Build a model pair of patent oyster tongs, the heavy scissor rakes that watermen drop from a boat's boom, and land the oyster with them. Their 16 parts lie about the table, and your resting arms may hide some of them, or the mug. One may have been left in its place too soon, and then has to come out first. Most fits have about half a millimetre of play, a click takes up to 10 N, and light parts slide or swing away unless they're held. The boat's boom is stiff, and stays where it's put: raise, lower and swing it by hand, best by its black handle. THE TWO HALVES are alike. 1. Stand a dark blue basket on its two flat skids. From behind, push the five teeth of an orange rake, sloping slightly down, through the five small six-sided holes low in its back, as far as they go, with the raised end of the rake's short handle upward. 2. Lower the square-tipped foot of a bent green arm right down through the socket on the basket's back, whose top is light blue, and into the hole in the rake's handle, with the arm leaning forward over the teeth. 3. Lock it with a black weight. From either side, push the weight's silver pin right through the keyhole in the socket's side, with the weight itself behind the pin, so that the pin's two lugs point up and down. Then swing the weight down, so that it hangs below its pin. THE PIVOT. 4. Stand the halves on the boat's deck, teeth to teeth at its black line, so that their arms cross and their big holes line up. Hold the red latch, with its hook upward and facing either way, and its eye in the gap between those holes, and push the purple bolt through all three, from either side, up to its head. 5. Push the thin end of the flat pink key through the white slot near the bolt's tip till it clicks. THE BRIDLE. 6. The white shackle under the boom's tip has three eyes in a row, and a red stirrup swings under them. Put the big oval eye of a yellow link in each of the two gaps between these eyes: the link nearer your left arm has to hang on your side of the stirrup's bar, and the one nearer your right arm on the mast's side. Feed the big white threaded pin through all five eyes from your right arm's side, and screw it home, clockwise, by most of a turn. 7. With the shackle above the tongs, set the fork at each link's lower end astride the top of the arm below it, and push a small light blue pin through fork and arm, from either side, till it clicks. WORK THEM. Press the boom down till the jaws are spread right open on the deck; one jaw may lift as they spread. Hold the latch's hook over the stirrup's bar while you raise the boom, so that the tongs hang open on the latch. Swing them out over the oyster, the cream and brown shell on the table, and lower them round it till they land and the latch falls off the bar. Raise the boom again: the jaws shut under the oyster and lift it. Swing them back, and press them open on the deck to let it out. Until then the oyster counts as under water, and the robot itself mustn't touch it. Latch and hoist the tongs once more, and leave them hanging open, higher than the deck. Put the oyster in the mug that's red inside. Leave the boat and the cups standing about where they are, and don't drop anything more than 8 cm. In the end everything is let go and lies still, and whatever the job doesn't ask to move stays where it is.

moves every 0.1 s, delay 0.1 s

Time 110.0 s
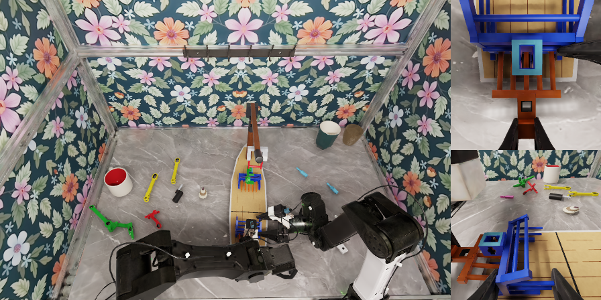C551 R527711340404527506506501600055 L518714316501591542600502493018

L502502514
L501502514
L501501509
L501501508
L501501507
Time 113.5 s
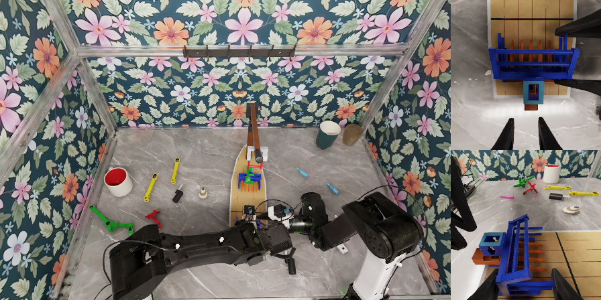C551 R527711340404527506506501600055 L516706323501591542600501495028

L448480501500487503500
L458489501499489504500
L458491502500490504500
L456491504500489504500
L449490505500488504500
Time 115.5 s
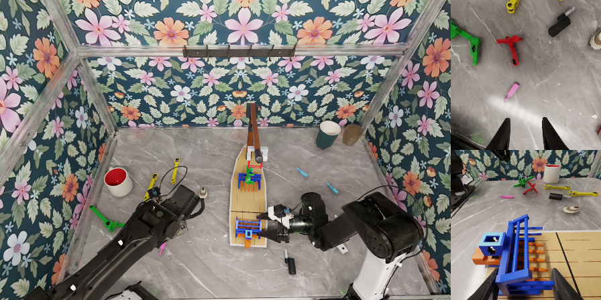C551 R527711340404527506506501600055 L456693331479591537589503545036

L460507509499495501500
L471504508
L473505509500499501500
L471507511500499501500
L462509513500496501500
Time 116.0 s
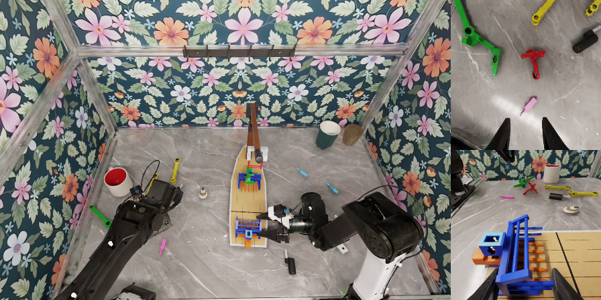C551 R527711340404527506506501600055 L442695334474591533585505553036

L472507511
L474508513501499501500
L471511514501498501500
L463514516501495501500
L472511514
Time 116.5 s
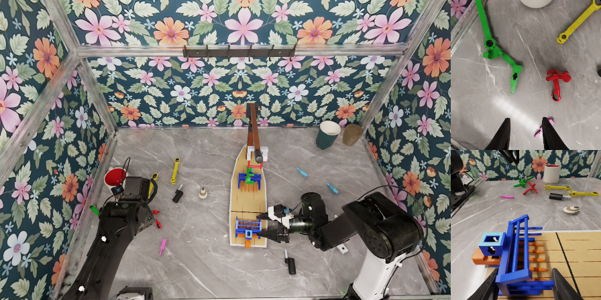C551 R527711340404527506506501600055 L428698336470591530579506561036

L473510516502498501500
L470511517502498501500
L462515518502495501500
L472512516502497501500
L473512518502497501500
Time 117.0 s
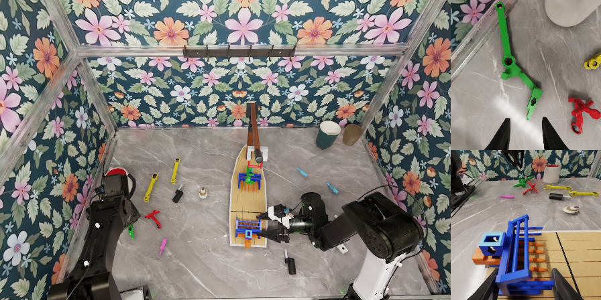C551 R527711340404527506506501600055 L414703340467591526573507568036

L470512519503497502500
L464515520503495502500
L470509519504496502500
L474505521505497502500
L476502521505498503500
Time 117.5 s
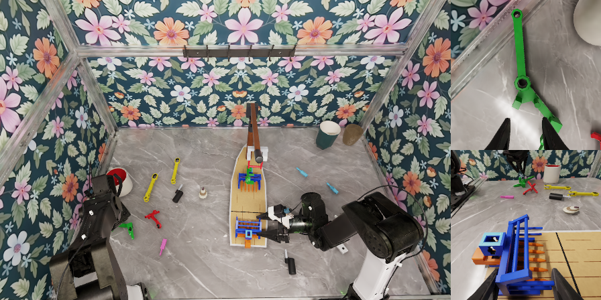C551 R527711340404527506506501600055 L404710343465591522568508573036

L477502521505497503500
L479502518504498503500
L482501516504498502500
L483499514504498502500
L485498513503498502500
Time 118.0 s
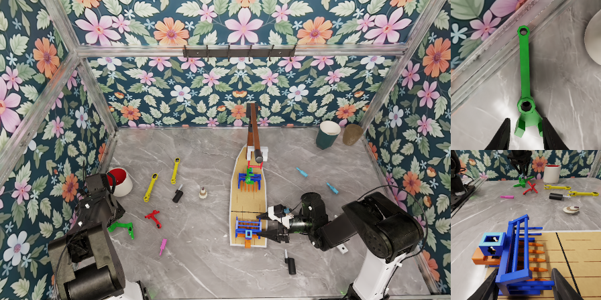C551 R527711340404527506506501600055 L397714347463590522565508576036

L487499513503499502500
L487499512503499502500
L487500511503499502500
L488499510503499502500
L491497510503499502500
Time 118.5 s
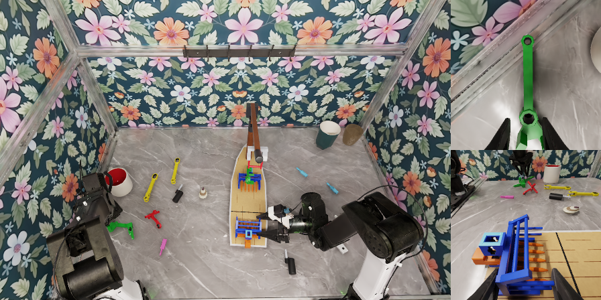C551 R527711340404527506506501600055 L395715348462590522563508577036

L493496509502500502500
L493496508
L493496508
L494497507
L495497506
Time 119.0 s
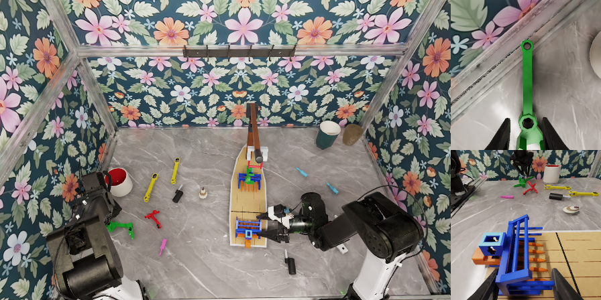C551 R527711340404527506506501600055 L393715349462590522563508577036

L496498503
L497499501
hold
hold
hold
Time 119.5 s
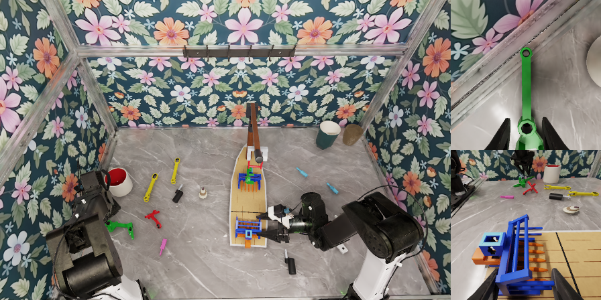C551 R527711340404527506506501600055 L392714350461589523563507577036

hold
L498506501501499501500
L496512502
L496514501
L497517498
L498516497499499501500
L499516496
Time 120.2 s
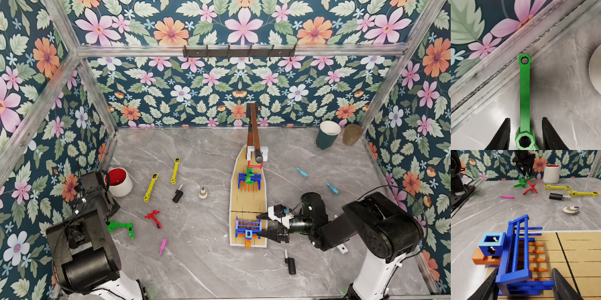C551 R527711340404527506506501600055 L390717352460588525562506578036

L500514496
L500513495
L500513495
L500514495
L501513494
